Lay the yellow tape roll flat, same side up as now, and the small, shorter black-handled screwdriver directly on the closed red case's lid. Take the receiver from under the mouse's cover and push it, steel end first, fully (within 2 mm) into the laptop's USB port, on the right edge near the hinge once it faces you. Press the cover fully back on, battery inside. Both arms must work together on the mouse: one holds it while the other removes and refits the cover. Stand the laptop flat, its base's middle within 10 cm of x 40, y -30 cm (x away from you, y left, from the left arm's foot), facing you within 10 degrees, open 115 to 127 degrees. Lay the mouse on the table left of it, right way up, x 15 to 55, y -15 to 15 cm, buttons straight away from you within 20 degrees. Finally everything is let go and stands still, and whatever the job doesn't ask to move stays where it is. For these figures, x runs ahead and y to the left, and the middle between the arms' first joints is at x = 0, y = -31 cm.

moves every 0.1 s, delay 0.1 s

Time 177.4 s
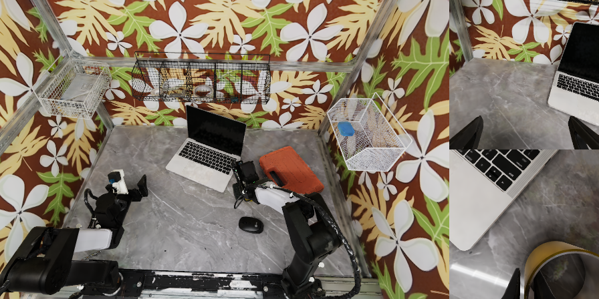C551 R518712364487588546596500527013 L409687366503516599599490499095

R501501500500500500495
R501501500500500500495
R501501499500500500495
R501501499500500500495
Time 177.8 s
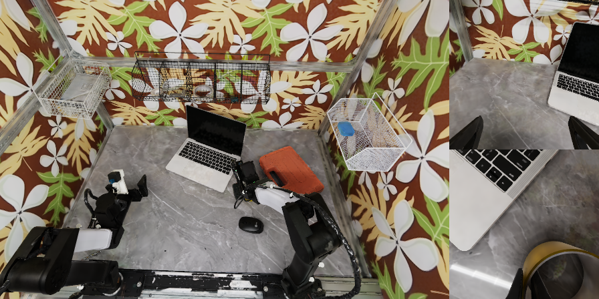C551 R518712364487587547596500528009 L409687366503516599599490499095

R501501499500500500505
hold
hold
hold
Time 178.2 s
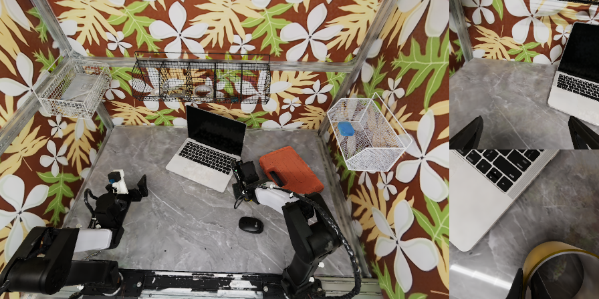C551 R518712365487587547596500528009 L409687366503516599599490499095

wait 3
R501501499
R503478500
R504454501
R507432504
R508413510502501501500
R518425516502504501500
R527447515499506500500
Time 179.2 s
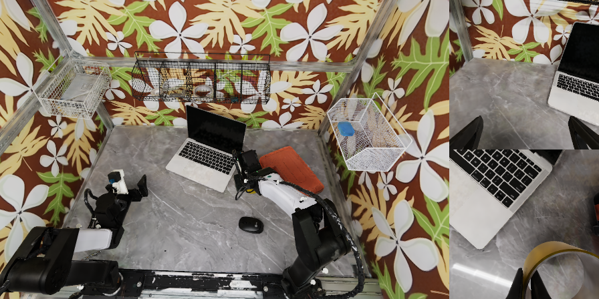C551 R520695368487587548596499527007 L409687366503516599599490499095

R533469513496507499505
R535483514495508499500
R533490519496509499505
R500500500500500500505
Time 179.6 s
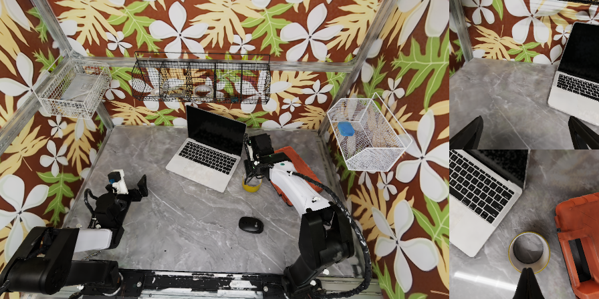C551 R530685375492586550598499518000 L409687366503516599599490499095

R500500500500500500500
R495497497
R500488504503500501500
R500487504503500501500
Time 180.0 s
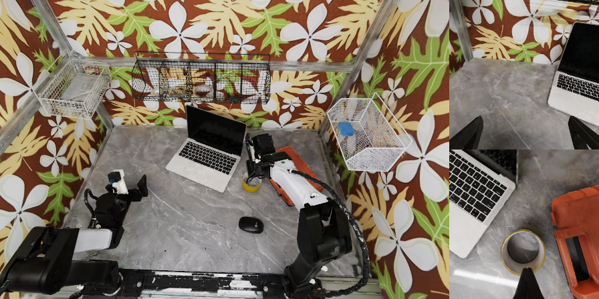C551 R532688375494588547599498517000 L409687366503516599599490499095

R500487504503500501500
R492496505503499501540
R484504506503498502540
R478513506503497502528
R473522505502496502505
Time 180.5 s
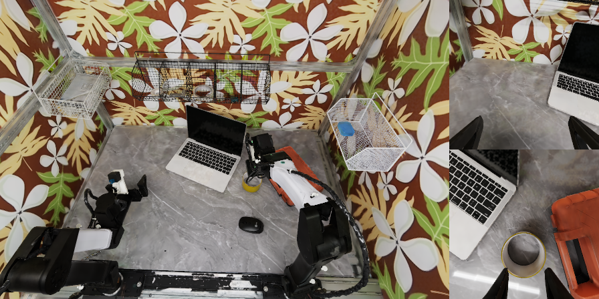C551 R531688376493587548598498518040 L409687366503516599599490499095

R473529503501497502500
R476528505502498502500
R484517506503499502500
R488515507503500502500
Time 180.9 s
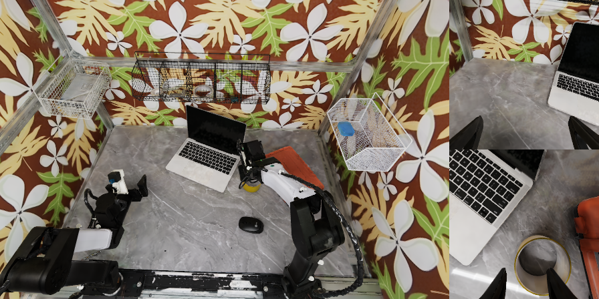C551 R523699376490588547597499523044 L409687366503516599599490499095

R491513506503501502500
R492516505
R493513503
R495511503
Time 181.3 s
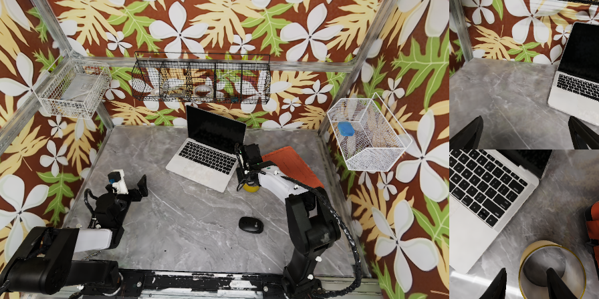C551 R522703377489587548597499523044 L409687366503516599599490499095

R496509503
R496510502
R496511501
R496511502
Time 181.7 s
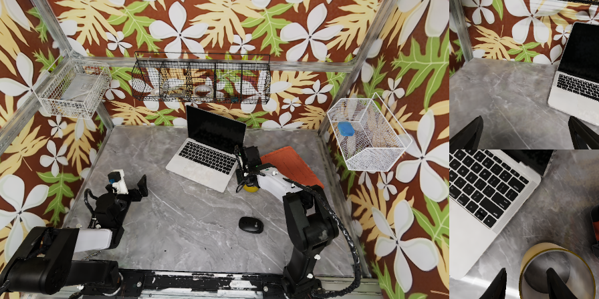C551 R522706377489587549597499523044 L409687366503516599599490499095

R496510502
R497509501
R497507501501501501495
R497504501501501501495
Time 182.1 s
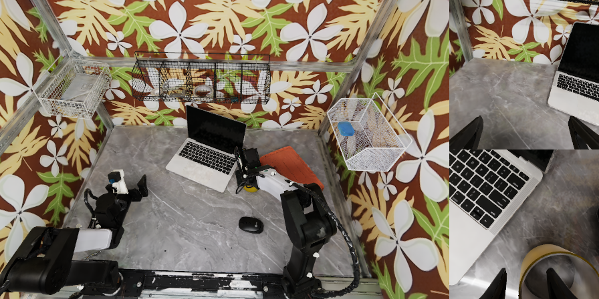C551 R522709377489587549597499523043 L409687366503516599599490499095

R497502501500501501490
R497501501500501501490
R497502500500501500490
R497501500500500500490
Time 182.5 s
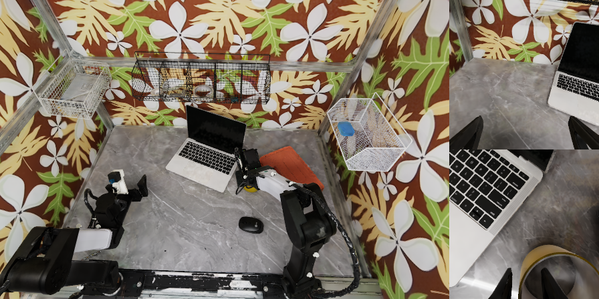C551 R521709377489586549597499523030 L409687366503516599599490499095

R498500500500500500490
R499500501500500500490
R500499501500501500490
R500499501500500500491
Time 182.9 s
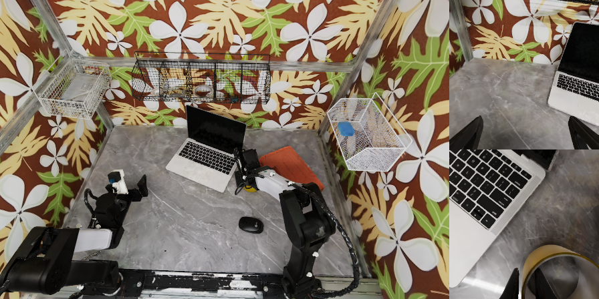C551 R521710377489586549597500523016 L409687366503516599599490499095

R500498501501500500493
R500498501501500500495
R500499501501500500495
R500499501500500500495
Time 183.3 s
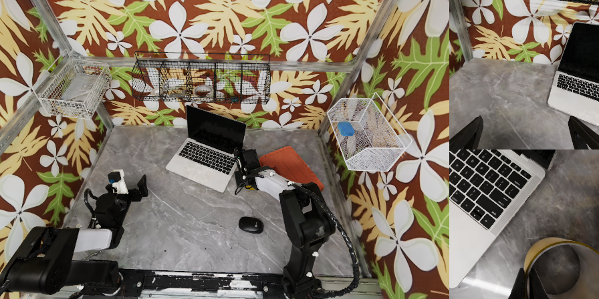C551 R521710377489586549597500523006 L409687366503516599599490499095

R500499501500500500495
R500499501500500500505
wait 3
R502476502
R503453503
R510434506501501500500
R518424506501502500500
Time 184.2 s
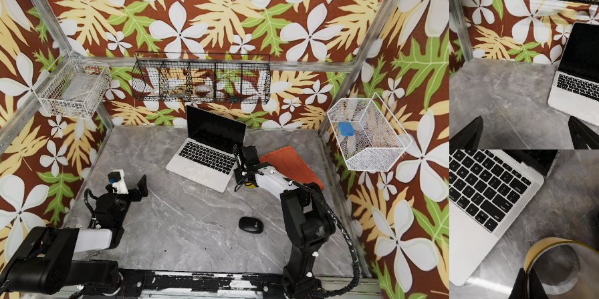C551 R520702380489586549597500523006 L409687366503516599599490499095

R529440507500505500500
R539462508497507499500
R543482507494508498500
R543493508494508498500
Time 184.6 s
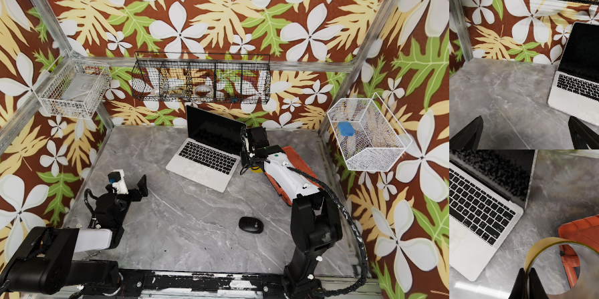C551 R528685386492584553599500516006 L409687366503516599599490499095

R540499513495508499500
R539505515495509499500
R527506509495506500500
R527503511496506500500
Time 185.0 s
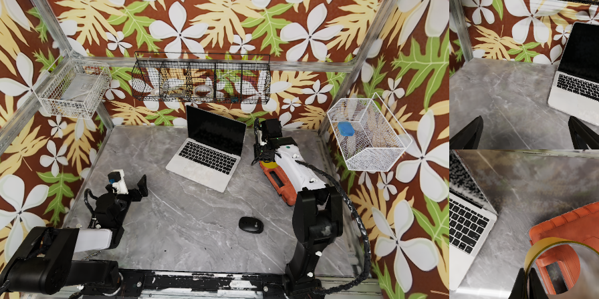C551 R541684391499586551600499504006 L409687366503516599599490499095

R529501512497506500500
R532500516498507500500
R528501512498506501500
R522509507497505501500
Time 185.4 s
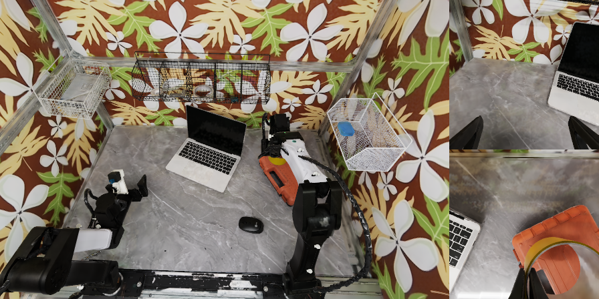C551 R550684396503586550600499496006 L409687366503516599599490499095

R513514503497503501500
R509517502
R507516503
R507514503500501501500
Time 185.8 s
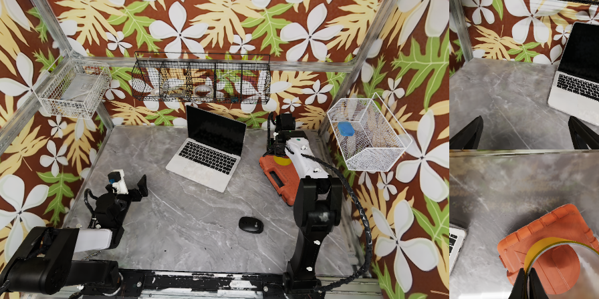C551 R556687398505588548600499492006 L409687366503516599599490499095

R506513503
R507514502
R507514502499501501500
R506515502499502500500
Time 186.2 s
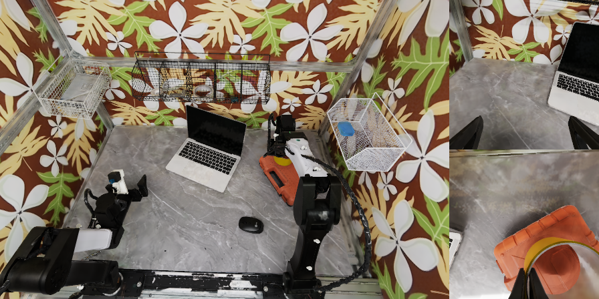C551 R557689399505587549600499491006 L409687366503516599599490499095

R505513501
R504511500
R503508499
R504507498
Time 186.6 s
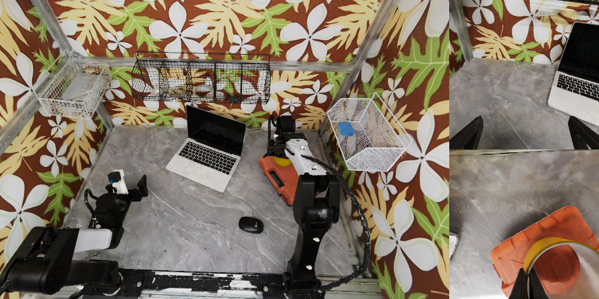C551 R557691400506587549600499491006 L409687366503516599599490499095

R503507498
R503507497
R503506498
R503504499
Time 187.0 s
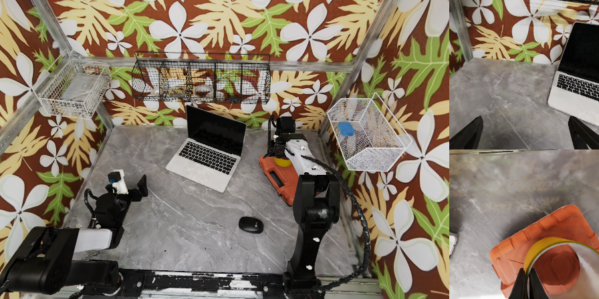C551 R557692399506587548600499491006 L409687366503516599599490499095

R501501500
hold
hold
hold
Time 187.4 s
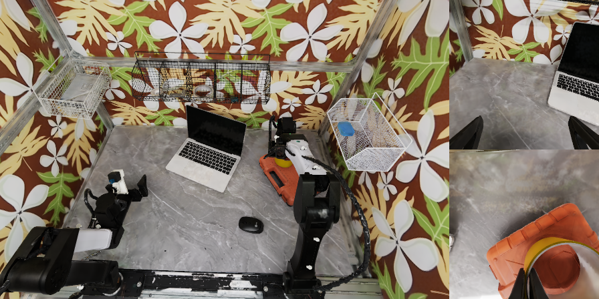C551 R558693399506588548599499490006 L409687366503516599599490499095

R499503500
R499506500
R499507500
R499508500
R499508501
R499509499
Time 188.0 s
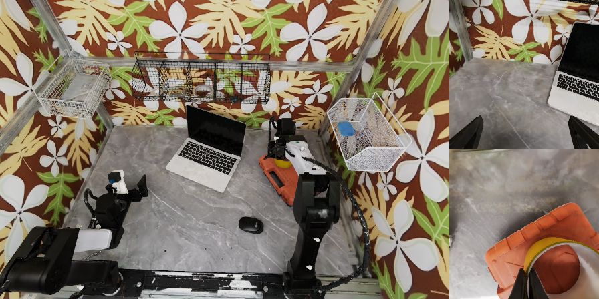C551 R558694399506587549599499490006 L409687366503516599599490499095

R500500500500500500500
R500500500
hold
hold
R500500499500500500527
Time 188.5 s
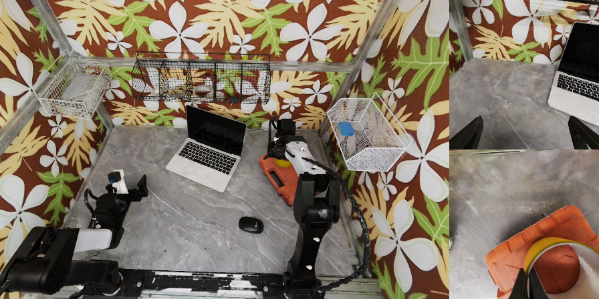C551 R558694400506586550599499490006 L409687366503516599599490499095

R500500499500500500527
R500500500500500500517
R500501499
R500500500
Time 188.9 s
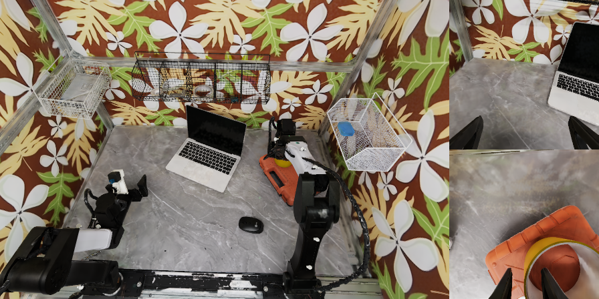C551 R558694400506586550599499490032 L409687366503516599599490499095

R500501499
R499478495
R499457490
R504451478499502500500
R510449469500504501500
R512457463500505501500
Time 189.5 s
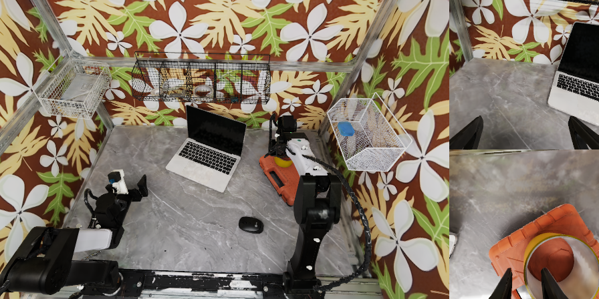C551 R558689398506588548599499489032 L409687366503516599599490499095

R517472457498506501509
R519488453496507501509
R519497450495507501505
R519496451496507501500
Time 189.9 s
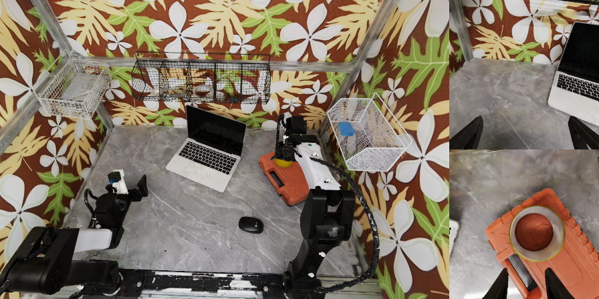C551 R564683384508589544598500482040 L409687366503516599599490499095

R519491454498507501500
R519489455499507501500
R519491455499508501500
R518493454498507501500
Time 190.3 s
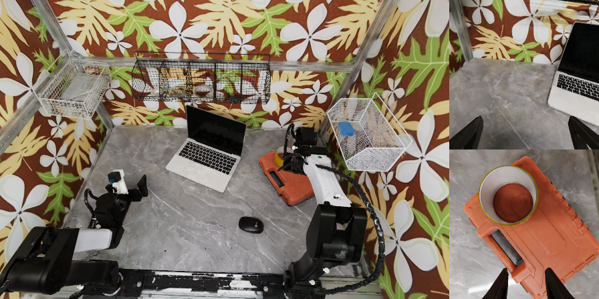C551 R569683372511590541597500475040 L409687366503516599599490499095

R517495454497507501500
R517495453497507501500
R516496453497506501500
R516497452497506501500
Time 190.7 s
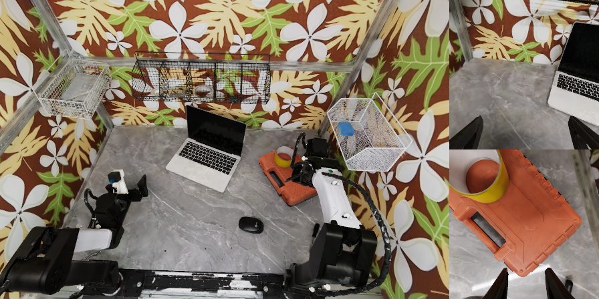C551 R576684358514592537594500466040 L409687366503516599599490499095

R516497453497506501500
R515498453496505502500
R514499453496504502500
R512505454496503502500
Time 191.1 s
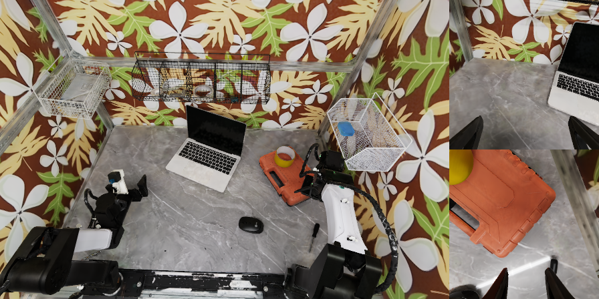C551 R583684345517593533590499457040 L409687366503516599599490499095

R510512455496502502500
R508516457496501502500
R506523465498499502500
R504528473499497501500
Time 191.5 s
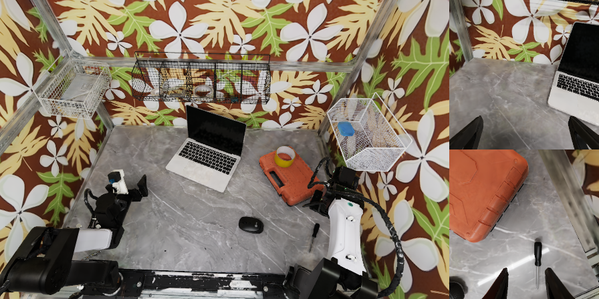C551 R588689331517595527586499450040 L409687366503516599599490499095

R503530481501496500500
R502519492503495499500
R504513498505495498500
R504508501506496498500
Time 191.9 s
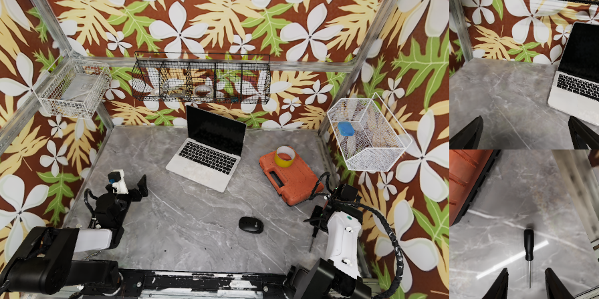C551 R589700322515596523586498449040 L409687366503516599599490499095

R503510499505496498500
R502509499504496499500
R501506501504496499500
R502504502505497499500
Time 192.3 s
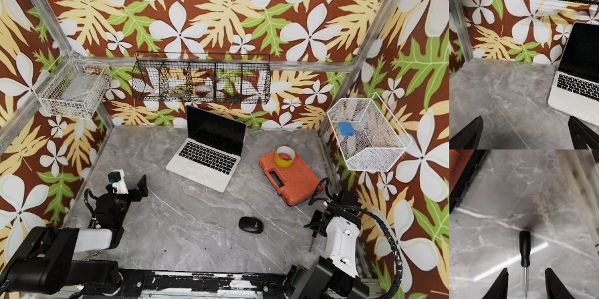C551 R590705320515596524587499450040 L409687366503516599599490499095

R501504501504497499500
R500504500503497499500
R500503500503497499500
R500503501503497499500
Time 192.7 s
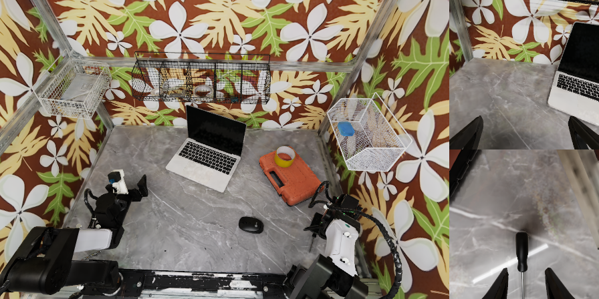C551 R590708319516595525587499450040 L409687366503516599599490499095

R499501501503498499500
R499499502503497500500
R499497502503497500500
R498496502503498500500
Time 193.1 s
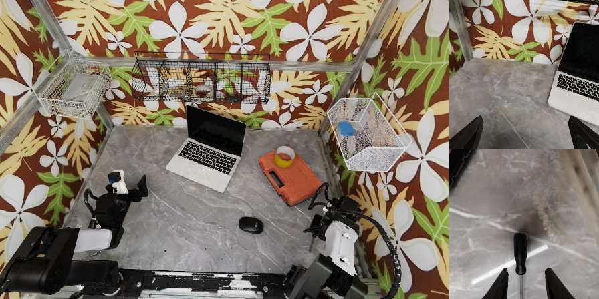C551 R591709319516595526587499451040 L409687366503516599599490499095

R497497502502498500500
R497497502502498500500
R498497502
R498497501
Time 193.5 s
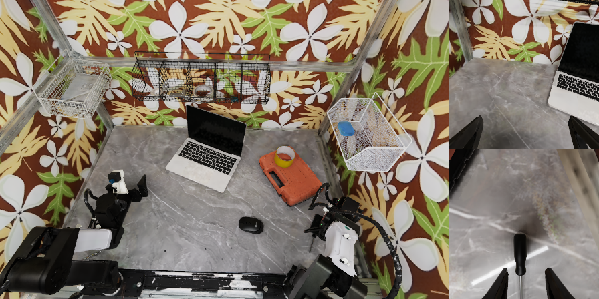C551 R591709319516595527587499451040 L409687366503516599599490499095

R499498500
hold
hold
hold
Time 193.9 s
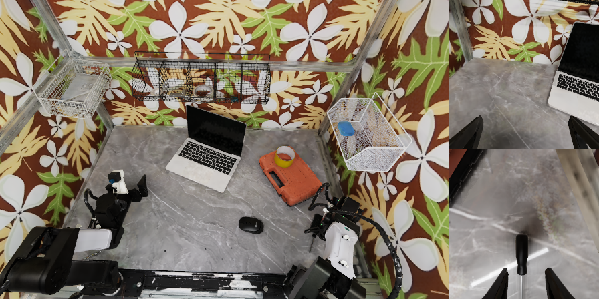C551 R591708320516594529588499452040 L409687366503516599599490499095

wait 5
R499503501
R499506503
R500507504
R501508506
R503508508
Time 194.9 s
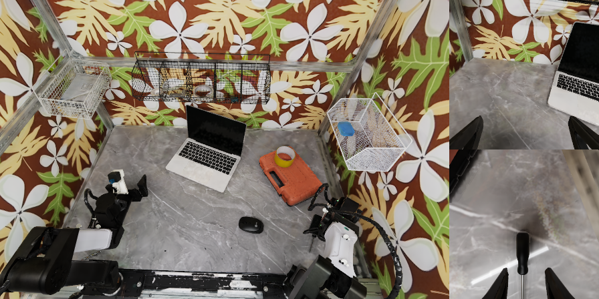C551 R590710319515595527588500452040 L409687366503516599599490499095

R503507509
R504507509
R504507509
R504506509
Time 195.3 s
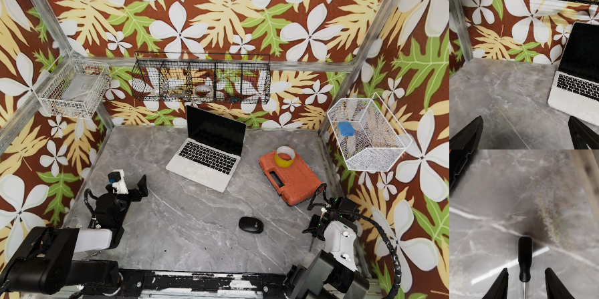C551 R590712320514595527588500453040 L409687366503516599599490499095

R504507508
R504508508
R504508507
R504508506
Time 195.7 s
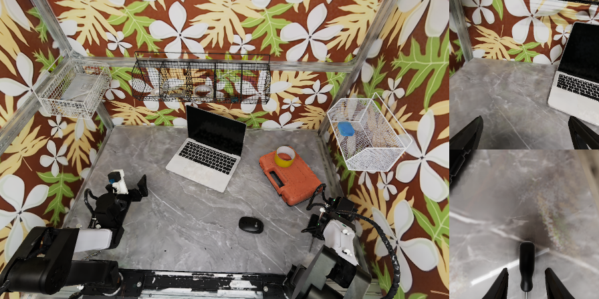C551 R590714322514595527588501453040 L409687366503516599599490499095

R504508506
R504508505
R504508505
R505508505
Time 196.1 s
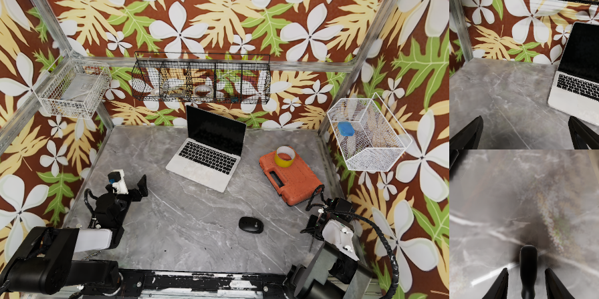C551 R590717322514595527588501453040 L409687366503516599599490499095

R505508505
R505505505501501498495
R504503504501501498495
R500500500500500500490
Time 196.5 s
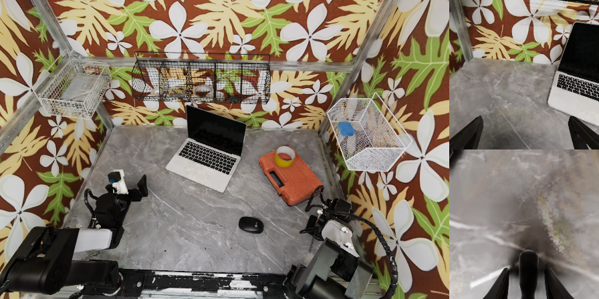C551 R590718323515595528588500453037 L409687366503516599599490499095

R500500500500500500490
R500500500500500500490
R500500500500500500490
R500500500500500500490
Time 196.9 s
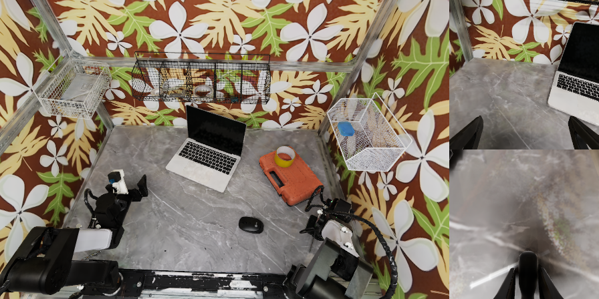C551 R590718323515595528588500453023 L409687366503516599599490499095

R500500500500500500490
R500500500500500500491
R500500500500500500495
R500500500500500500495
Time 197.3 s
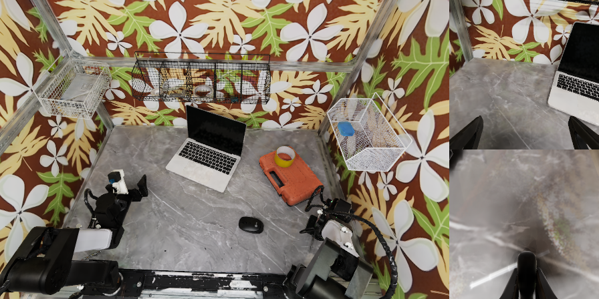C551 R590718323515595528588500453017 L409687366503516599599490499095

R500500500500500500495
R500500500500500500505
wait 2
R500477501
R499455503
R500434508
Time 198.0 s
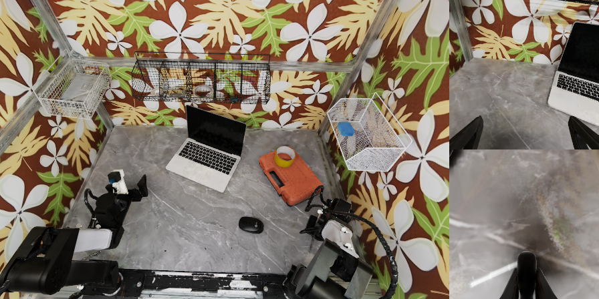C551 R590716322514595528588501453017 L409687366503516599599490499095

R500425512
R493447517
R487470522495502503500
R487486526494504503500
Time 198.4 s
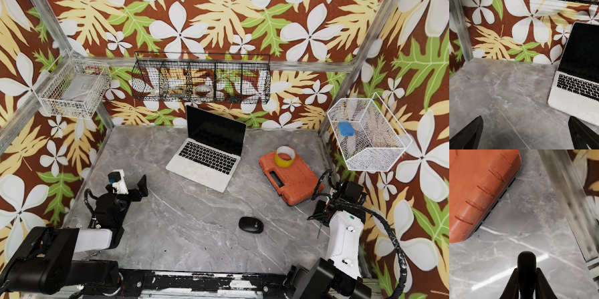C551 R591695330516593534589501455017 L409687366503516599599490499095

R491494533495506502500
R496494539498508499500
R498495544500508498500
R501495533501507497500
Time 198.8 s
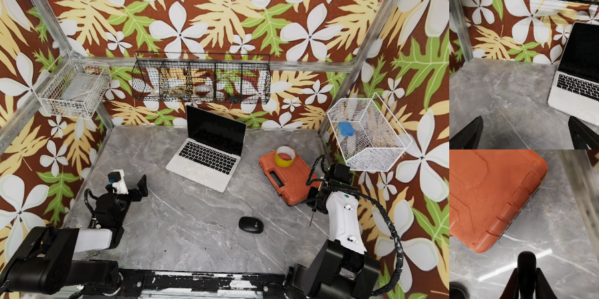C551 R585694341511596527589502455017 L409687366503516599599490499095

R503495535502507497500
R502493540502507496500
R500494550502506496500
R501495539502505496500
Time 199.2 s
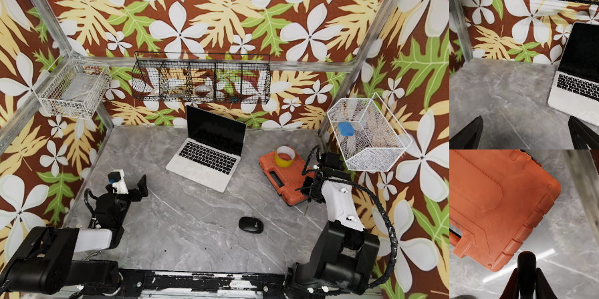C551 R584694350512596526588502452017 L409687366503516599599490499095

R501496537502505497500
R501495538502506496500
R499495544502505496500
R499497537502504497500
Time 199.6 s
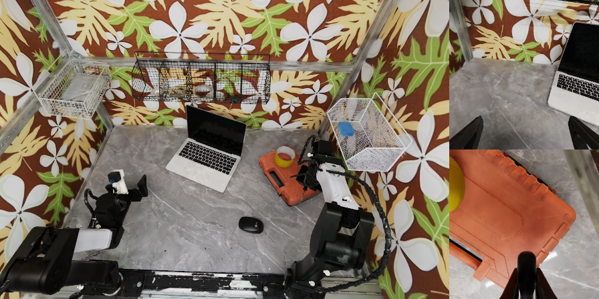C551 R582693362514595527587501451017 L409687366503516599599490499095

R501504525501505497500
R503509518500505497500
R503512516500504497500
R502510518502503497500
